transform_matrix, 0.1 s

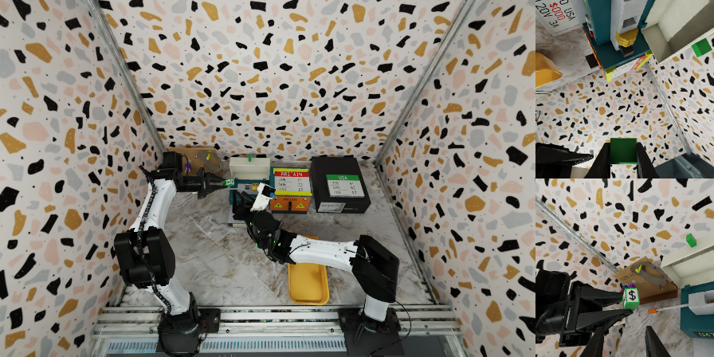R 333 139 286, 89 46 2, 34 -61 -72, 36. L 398 206 259, 31 -86 -40, 90 13 42, 22. Camera -100 59 905, 63 -2 -78, -1 -100 2
right matrix: 0.316 0.336 0.887 0.333 -0.643 -0.612 0.460 0.139 0.698 -0.716 0.023 0.286; gripper: 0.036
left matrix: 0.314 0.897 0.310 0.398 0.487 0.128 -0.864 0.206 -0.815 0.422 -0.397 0.259; gripper: 0.022

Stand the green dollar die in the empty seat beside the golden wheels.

right matrix: 0.316 0.336 0.887 0.341 -0.643 -0.612 0.460 0.143 0.697 -0.716 0.023 0.287
left matrix: 0.219 0.941 0.258 0.387 0.400 0.155 -0.904 0.193 -0.890 0.301 -0.342 0.268; gripper: 0.016
